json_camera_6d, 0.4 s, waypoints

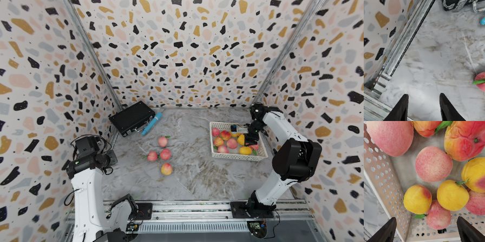R 392 113 766, -4 64 77, 27 -73 63, 80. L -369 197 629, -26 23 94, 86 -39 34, 40. Camera 790, 2 -64 -77
{"right": {"position": [0.392, 0.113, 0.766], "rotation": [-0.963, -0.228, 0.146, 0.268, -0.732, 0.626], "gripper": 0.080}, "left": {"position": [-0.369, 0.197, 0.629], "rotation": [-0.442, -0.891, 0.100, 0.858, -0.387, 0.337], "gripper": 0.040}}

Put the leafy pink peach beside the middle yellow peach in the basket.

{"right": {"position": [0.285, 0.122, 0.751], "rotation": [-0.900, -0.393, 0.188, 0.423, -0.682, 0.597], "gripper": 0.085}, "left": {"position": [-0.369, 0.197, 0.629], "rotation": [-0.443, -0.891, 0.100, 0.858, -0.388, 0.337], "gripper": 0.040}}
